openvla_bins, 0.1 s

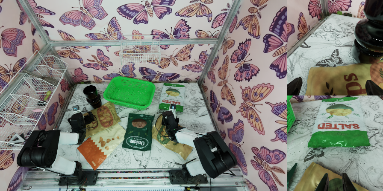R 179 139 920, 16 -29 94, 98 14 -12, 23. L -425 134 930, -35 -39 85, 93 -28 25, 93. Camera 888, -1 -63 -77

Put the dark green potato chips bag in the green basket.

108 133 125 123 131 135 59 128 128 128 128 128 128 253
